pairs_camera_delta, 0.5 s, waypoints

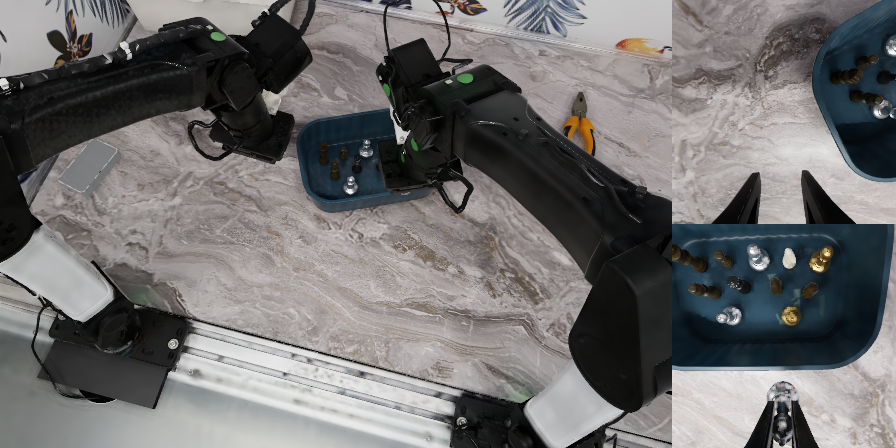R 105 -65 682, -5 20 98, 99 -15 8, 12. L -111 -113 710, 3 21 98, 95 29 -9, 32. Camera 722, -1 -40 -92

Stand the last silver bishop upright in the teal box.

R: position x=-34 y=-31 z=+31 rotation rx=+0.4 ry=+0.5 rz=-0.6 grip=-12 | L: position x=-6 y=-6 z=-12 rotation rx=+0.8 ry=+4.9 rz=+4.9 grip=+1
